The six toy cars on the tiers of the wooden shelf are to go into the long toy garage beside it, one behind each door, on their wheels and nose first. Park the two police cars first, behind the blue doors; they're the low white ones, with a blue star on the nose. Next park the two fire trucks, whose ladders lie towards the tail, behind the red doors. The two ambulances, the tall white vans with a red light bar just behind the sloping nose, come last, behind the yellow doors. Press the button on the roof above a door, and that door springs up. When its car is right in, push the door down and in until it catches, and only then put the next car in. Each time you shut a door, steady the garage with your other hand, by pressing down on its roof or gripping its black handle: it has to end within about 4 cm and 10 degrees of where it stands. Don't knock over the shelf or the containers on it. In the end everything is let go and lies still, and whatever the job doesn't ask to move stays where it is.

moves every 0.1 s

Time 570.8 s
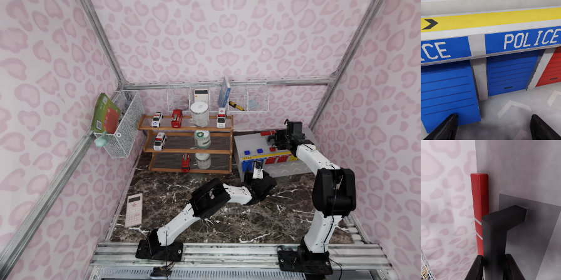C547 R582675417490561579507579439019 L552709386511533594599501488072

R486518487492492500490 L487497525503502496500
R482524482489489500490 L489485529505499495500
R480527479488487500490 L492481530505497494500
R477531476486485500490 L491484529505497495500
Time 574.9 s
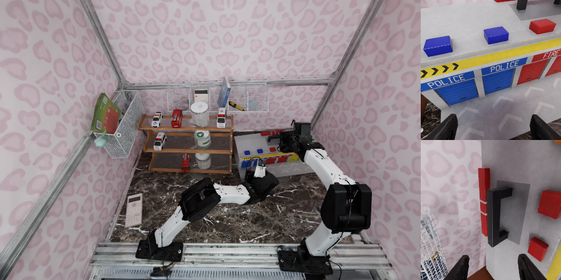C547 R583666405490561578507579439047 L553694377519537591598502479072

hold
hold
hold
R497501500499495496460 L488496492500499501517
R493501499499490492460 L476491484500498501517
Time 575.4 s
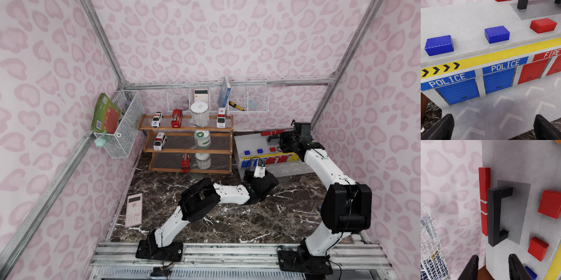C547 R583665405490561578508579439028 L552694377519537591598503479079

R492502499499488489472 L471488481501498500510
R491502499499487488494 L469479484
R490501499499487487500 L469477486
R490501500499486487500 L465477489501499499500
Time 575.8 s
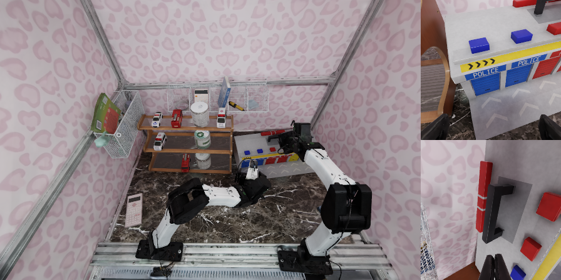C547 R581667404488563577523577440000 L540688372517537591598504480089

R490500501500488490500 L474483493
R489501501499487489500 L473484497
R488503501499486488500 L468488499500501501500
R487503501499485487500 L462489500499502503500
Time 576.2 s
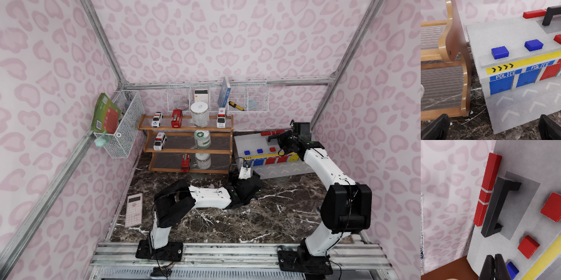C547 R580666403486564576534575443000 L532683370517536592598503481089

R486505502498485487500 L461484504
R487506501498485487500 L464481506
R487508502497484486500 L464485505499503501500
R489511502497488489500 L476494503499503502500
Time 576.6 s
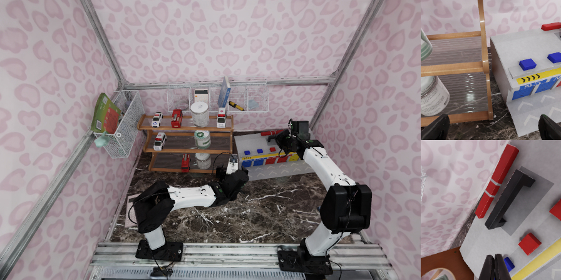C547 R577664403484565574551570450000 L517674372515535592598503482089

R489513502496488489500 L476497502498503503500
R488514502496487489500 L473498502497504504500
R488514502496486487500 L463497502496503505500
R490513503496489490500 L472498502497503504500
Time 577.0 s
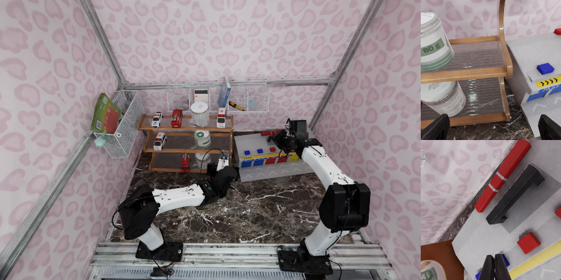C547 R574665402482567572563564456000 L506669374515535592599504483089

R490513502496488490500 L475496501497504504500
R490513502496487489500 L474499501497504504500
R488513502496486487500 L465498502496504505500
R489513502496488490500 L475499501497504503500
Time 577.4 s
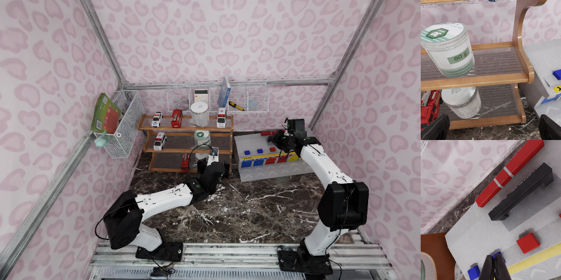C547 R572665402481569570573557462000 L496664375514535593599504484089

R489514502496488489500 L477497501497504503500
R490514501496488488500 L476499501496505503500
R489514502496486487500 L468499503496504504500
R488514501496485486500 L464493503497504503500
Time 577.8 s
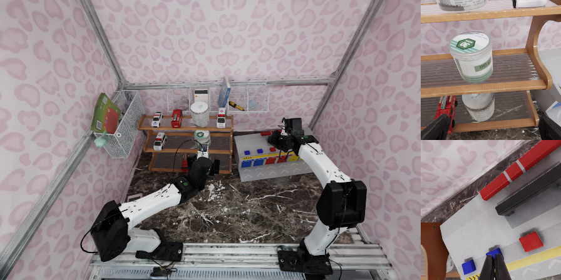C547 R570666402480572567582550471000 L485658377513535593599503485089

R488514501496485486500 L467492502497505502500
R489515501496485485500 L468494502496506502500
R492515501496489489500 L483503500495506503500
R493515501496490489500 L484502501496507503500
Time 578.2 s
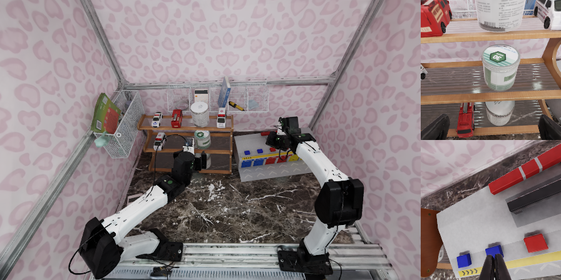C547 R567666401479574564589541482000 L473652379512534593599502486089

R494515501496490488500 L483498502496507502500
R492514502496488487500 L474489504498506501500
R492514502496490488500 L480488503499505500500
R492514502496489488500 L484482503500506500500
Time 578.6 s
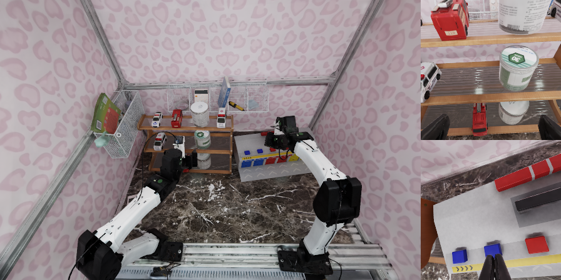C547 R565667401479576562594533491000 L463649380511535593599503487089

R493515501496489487500 L483480504500507499500
R492515501496488486500 L475477506500506499500
R493515501496490488500 L483480504501506499500
R493515501496489488500 L485480504501507499500
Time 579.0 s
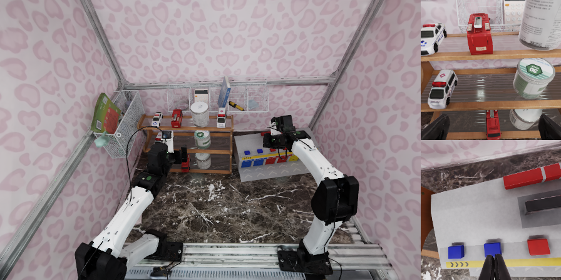C547 R563668401481578560597525499000 L453643382510533594599502489089

R494515501496489488500 L483482505501507499500
R493515501496488487500 L475478507501506499500
R493515501496490489500 L483481505501506500500
R493516501496489488500 L486482507501508500500
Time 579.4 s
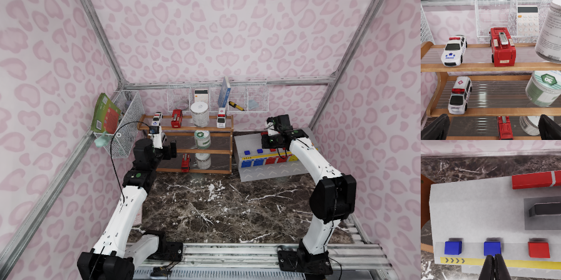C547 R561668400482580558598515510000 L442636383509531595599501490089

R494517501496488487500 L483485511500508500500
R494517502496487485500 L474485515499506500500
R494516502496489487500 L483489514499506499500
R494522502496492490500 L490491520499507499500
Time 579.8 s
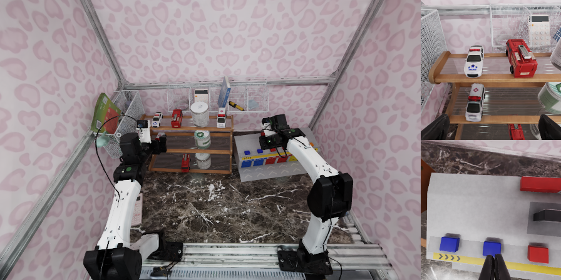C547 R560669401484581556598506520000 L432631387508530595600501492089

R494528503496494492500 L491492528500507499500
R493534504497495493500 L485490536500505500500
R493535504496496494500 L488492531501504500500
R495536502495497495500 L492493529502503500500
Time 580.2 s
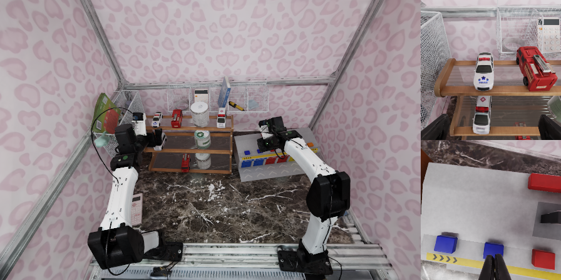C547 R558674401485582555597501525000 L426629395508532594600500491089

R497532502496498496500 L494493527503503500500
R499531501496499496500 L493491528504502500500
R499529501496499497500 L493492527504501500500
R499525501496499497500 L494493523504501500500
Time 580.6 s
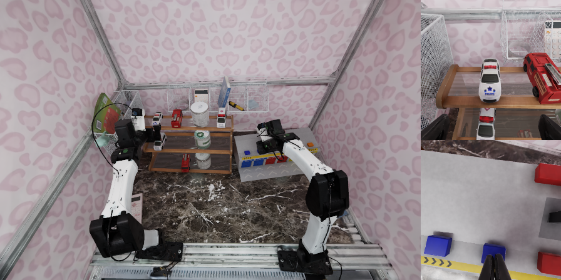C547 R558678400486583554597500526000 L424628402507532595600500492089

R498524501496499497500 L495493520504501500500
R498523501496499497500 L496493516503501500500
R499524499495500498500 L497496512
R500526497493500498500 L499498509502501499500
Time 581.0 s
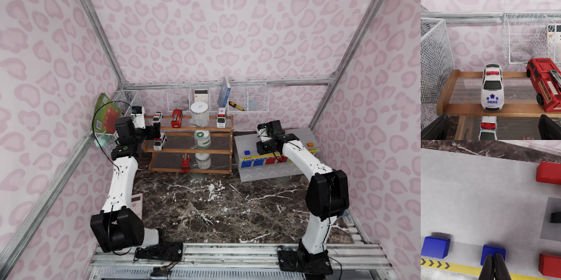C547 R558679400486583554597499526000 L423628404507531595600500492089

R500527495492500498500 L499500507501500499500
R501528493491500498500 L499502506
R501528493490500498500 L500503506
R500527493491500498500 L501502506
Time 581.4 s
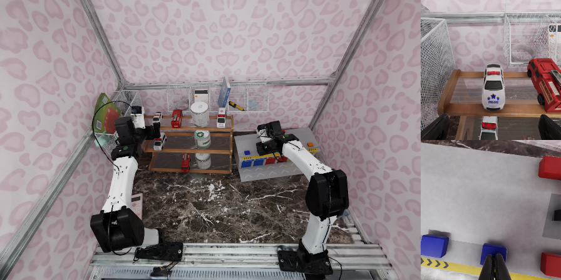C547 R559680400486584553597500526000 L423628404506531595600501493089

R499525494491500498500 L501502506
R499523495492500498500 L502502506
R500522495493500498500 L502502506
R500521496493500498500 L502502506
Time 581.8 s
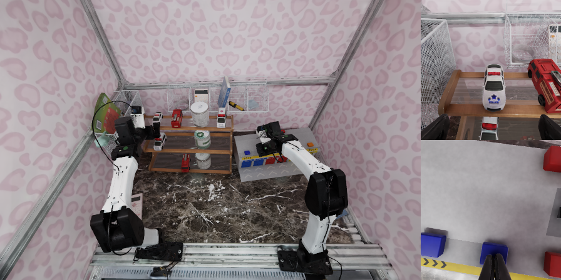C547 R559682399487585551597500526000 L422627404506530595600501493089

R500518497494500498500 L501503506
R500514497495500499500 L501505505
R500512497496500499500 L501505504
R500512497496500499500 L502505502
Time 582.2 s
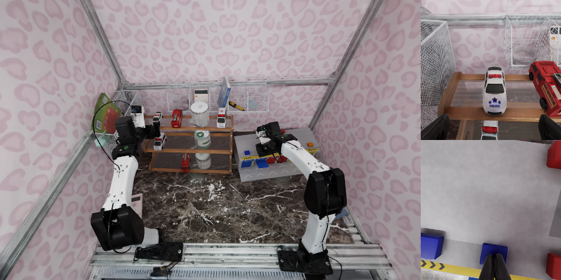C547 R559683399487586550597500526000 L422627406506529595600501494089

R500512497496500499500 L502503500
R500512497496500499500 L502502500
R500512497496500499500
R500512497496500499500
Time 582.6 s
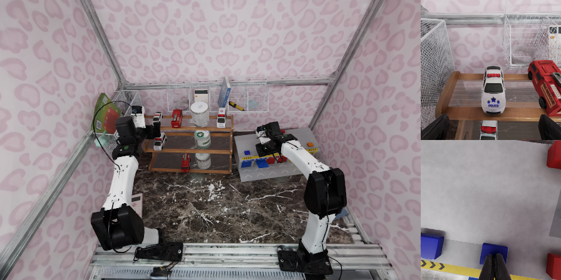C547 R559683399487586550597500526000 L423628406507530595600500493089

R500512497496500499500
R500512497496500499500
R500497496497500499500 L500505510501500499481
R501482495498500499500 L501509520503500499481
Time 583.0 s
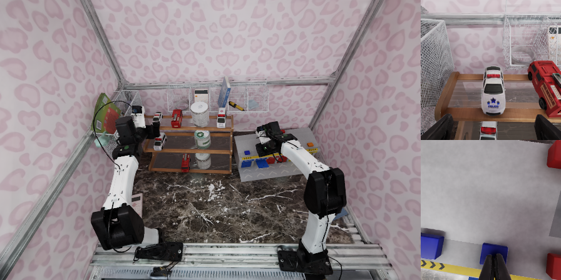C547 R559683399487586549597500526000 L423628407507529595600500493076

R501482495 L501509519503500499489
R501470495500500500500 L501511522504500500500
R501462495502500500500 L503507524507500500500
R500463498503500501500 L503501519507500501500
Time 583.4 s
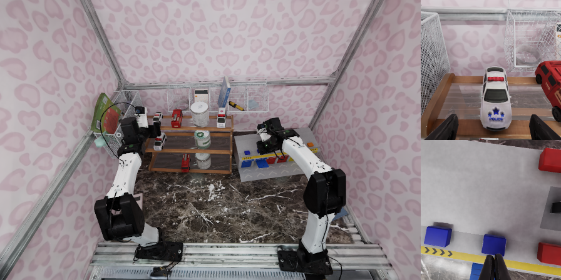C547 R559676398487587547597500526000 L423634414508527596600499492071

R500472500504500501500 L502507519505500501500
R500484498 L501509517504499501500
R500487498 L501510516504499501500
R500486500503500500500 L501512514
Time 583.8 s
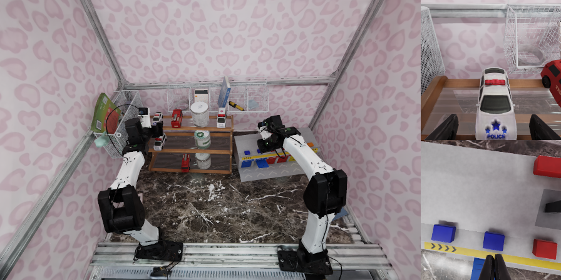C547 R559675397488588546597500526000 L423639419509525596600499491071

R499486501504500501500 L501505509502498500490
R499485502504500501500 L500498505502498500490
R499486502504500501500 L500498502501498500494
R499486502504500501500 L499498502
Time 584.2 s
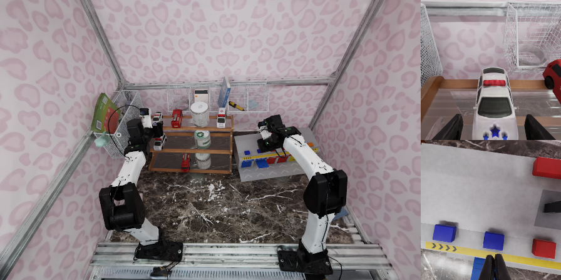C547 R559674398487587547597500526000 L424640420509524597600499491061

R499489501503500500500 L499499502
R499491500 L499499502
R500493500 L500499501501499501488
R500497500 L500499501500499501488
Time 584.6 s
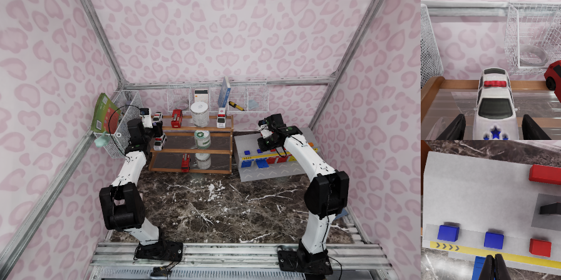C547 R559671398487586549597500526000 L424640420508524597600499492053

L500499501500500501494
hold
hold
hold
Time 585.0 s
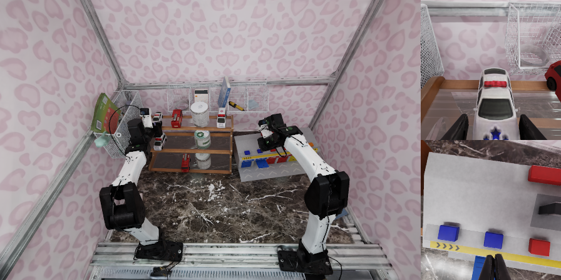C547 R559671398487586549597499526000 L424640421508524597600499492050

L500498500500500500460
L500498500500500500460
L500499500500500500461
L500498500500500500462
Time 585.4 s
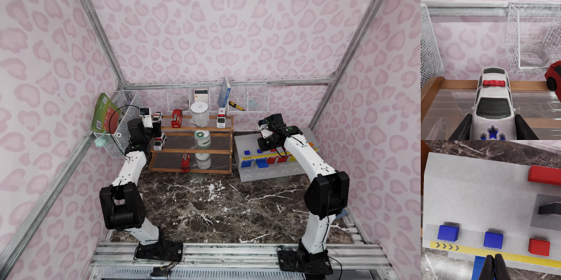C547 R559671398488586549597499526000 L424640421508524597600499492039

L500498500500500500462
R498501490502494504540 L499486492
R496501480505487507540 L499473484500502500490
R496501478505487507540 L499471483
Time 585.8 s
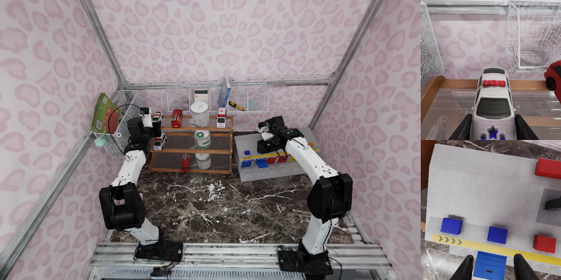C547 R558672394483586549595501530042 L424639420508527596600498492039

R495494477507485508540 L500477470501502501490
R495491480509484509540 L500487458501503501490
R495496475507482509524 L499498450499503501490
R494497473507482509508 L499502447499503501490
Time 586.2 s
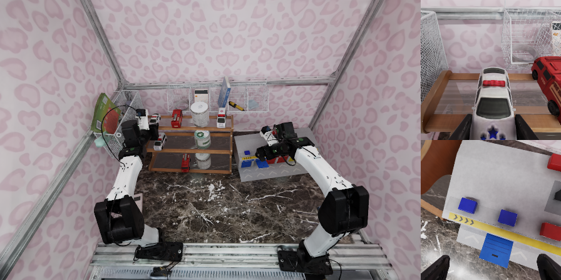C547 R559669386471580552590505542088 L423635409509526596600499491039

R492496474508481510500 L500501449499503501490
R491497472508481510500 L501500449500503501490
R492498480506485508500 L501499463501503500490
R490498479506484508500 L508501464501506500490
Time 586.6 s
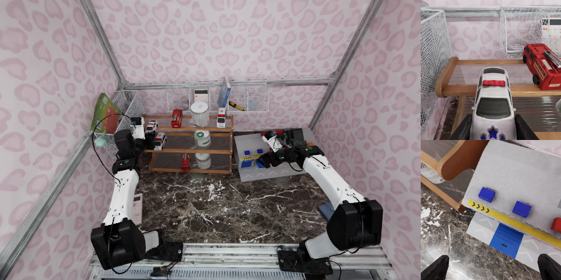C547 R558668379460575552584508553088 L423634397510526596600500490039

R487500476507482509500 L514504463501509500490
R488503473506482509500 L516508462501510501490
R485502470507481510500 L525509464502515501490
R482500470508479511500 L533512469502519501490
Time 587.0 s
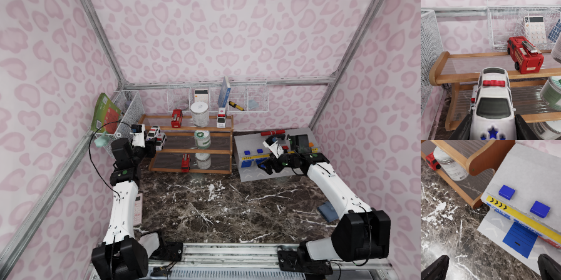C547 R556667372448569550575510565088 L427634387517525595599500483039

R482501473507481511500 L532516476500519500490
R480502473507480511500 L535519477500520501490
R477504472508479512500 L539518476501522501490
R479505474506482511500 L535515478502519501490
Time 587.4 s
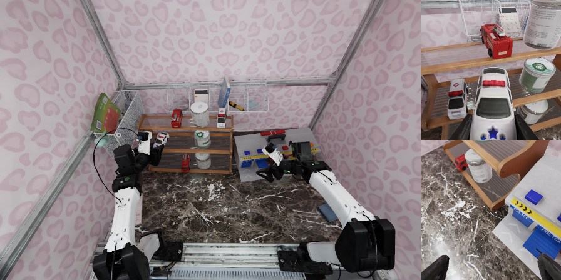C547 R550668363433559544561511579088 L436641380534526590594500465039

R476505473507481511500 L539514477503521501490
R472504472508479512500 L541514476503522501490
R475504475507481511500 L536512478504520501490
R473505472507480511500 L537511477505521501490
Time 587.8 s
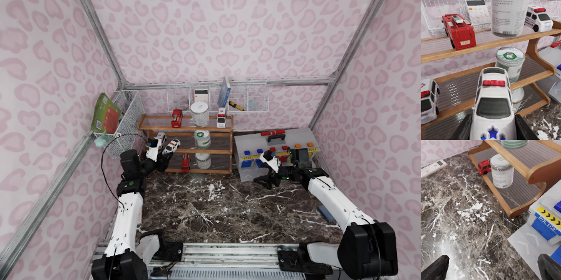C547 R544669357422551537547510588088 L446646375550527582586500448039

R472505471508479512500 L538511476505522501490
R475505473507482511500 L534509478505520501490
R474504472507481512500 L535511478505520501490
R474503471508480512500 L536514477504521501490
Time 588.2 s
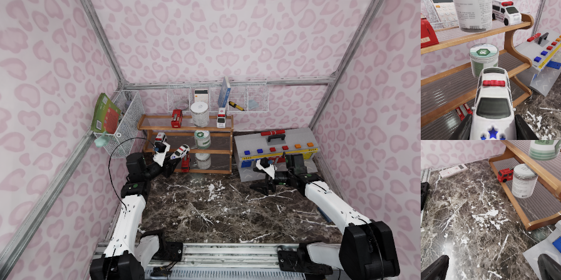C547 R537671351413542527532507594088 L456650370564526572575501434039

R477503473507482511500 L533513478504519501490
R476508472505482511500 L534515478503520500490
R476512471504482511500 L535517478503521500490
R478514473503483509500 L533518480502520500490
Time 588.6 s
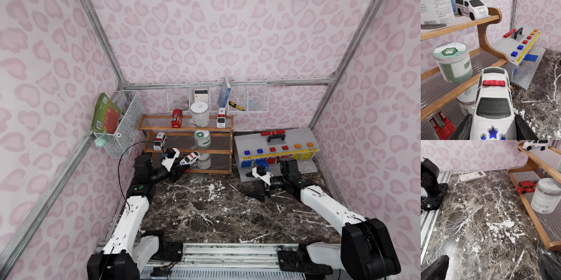C547 R529673343407534515516502599088 L467655365576526559561501421039

R487507483501488507500 L534519479501520500490
R495499493501494505500 L535519477502521500490
R499497496500497503500 L531516478503519499490
R500498496499497503500 L531517477502520499490
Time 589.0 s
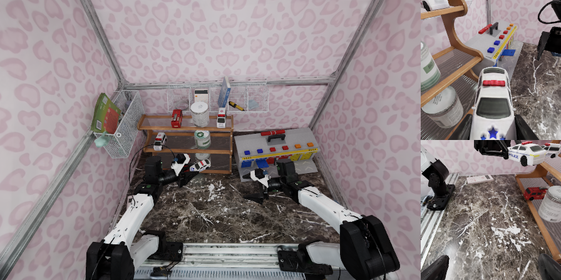C547 R527673342405531511511500599088 L477661360585528544546501411039

R500499495498497503500 L533517476503521499490
R500499495498497503500 L531514477503519499490
R500499495498497502500 L531516476502520499490
R500500495498497502500 L532516475502521499490
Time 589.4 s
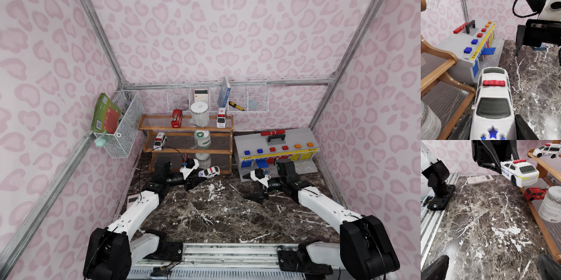C547 R527672342405530511511500599088 L487666354592528528529501404039

R500500495498497502500 L529515477502519498490
R500501495498498502500 L533510480502519498490
R500501497 L536503484504519497490
R500502498 L531500487504516497490
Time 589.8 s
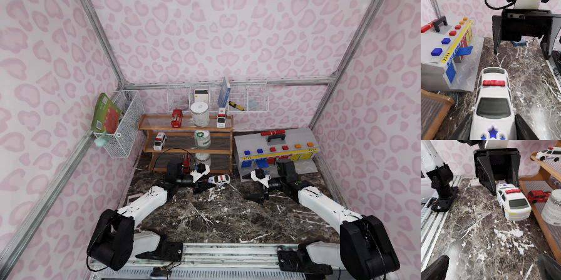C547 R527671341405529508509500600088 L498672349595530510511499401039

R501503499 L532496490504513497490
R501504500 L531495490503510497490
R501504500 L530496490502508497490
R501504500 L525499492501506498490
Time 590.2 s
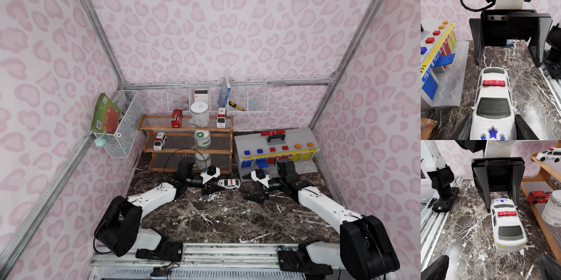C547 R527671341404528508508500600088 L507673346596529500499501400039

R500504500 L520498495500504498490
R500504500 L518496496500504498490
R500503500 L516496497500504498490
L513496497500503498490
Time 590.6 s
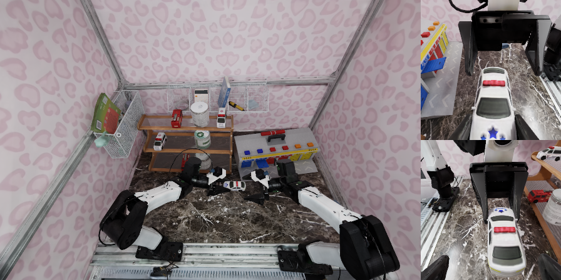C547 R527672340404528508509501600088 L514674344596529494494500400039

L510496497501503499490
L504499496500502499490
L501501496
L498505495498500500490
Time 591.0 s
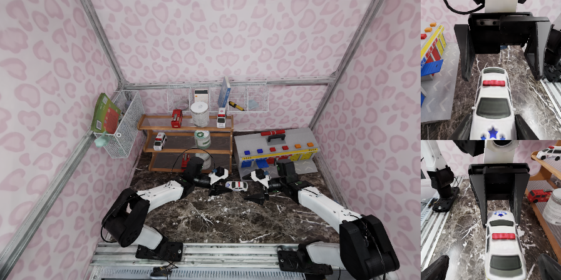C547 R527672340404528508509501600088 L515674344596529493493500400039

L497507494
L497508494
L497508494
L498505494
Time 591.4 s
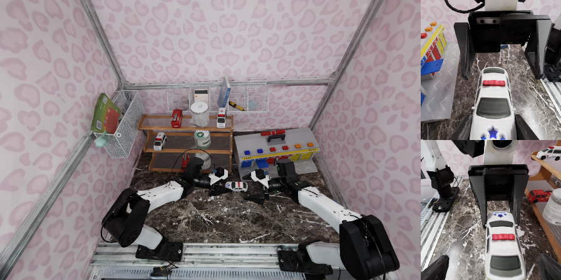C547 R527672340404528508509501600088 L515674344595529493493500400039

L498505495
L498505494
L498505494
L498504495
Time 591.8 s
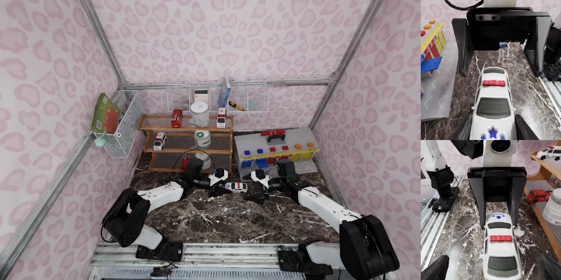C547 R527672341404528508509501600088 L515676343595529493493499400039

L499501497
L500499498
L500498499
L500498498
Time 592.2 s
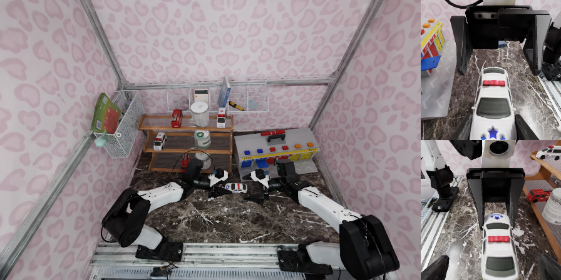C547 R527672341405529508509501600088 L515676343595529493493498400039

L500498499
L500498499
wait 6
R496507503501500501482
R492514506502500501482
R493513507502500501479
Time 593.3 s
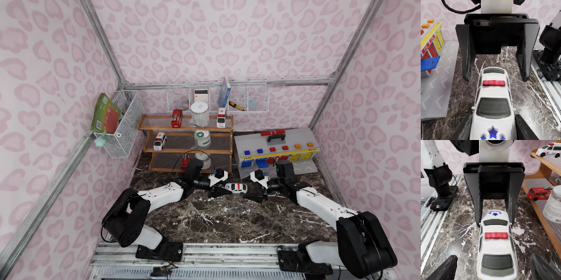C547 R526675341404528508509502600071 L515676342595529492493498400039

R495505505503500501489
R498496504504500501494
R498495502503500501500
R499496501
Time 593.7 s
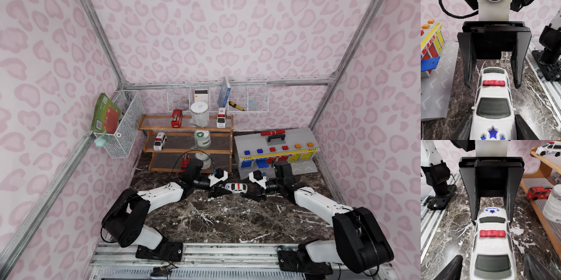C547 R525677342404528509509501600060 L515676342595529493493498400039

R499496501
R499497500501500500488
R499497500501500500488
R499497500501500500494
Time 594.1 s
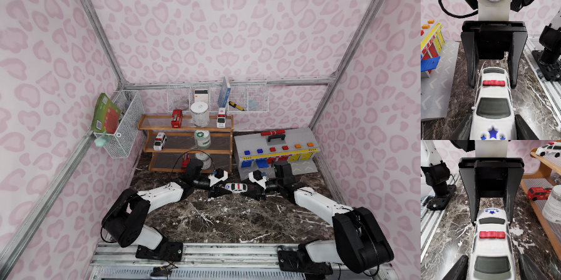C547 R525677342404528509509500600049 L515676342595529493493498400039

R500497500
R500497500
R500497500
R500497500501500501460
R500498500501500501460
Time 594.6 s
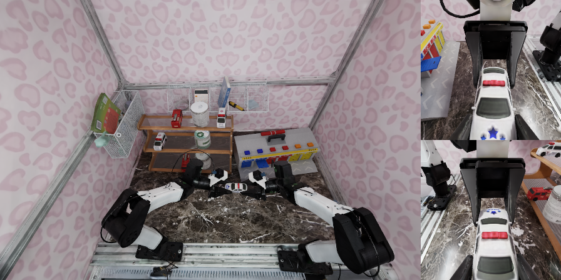C547 R525676342404528509509500600039 L515676343595529493493498400039

R500498501501500500462
R500498501501500500462
R500498501501500500462
L500501499499501501527
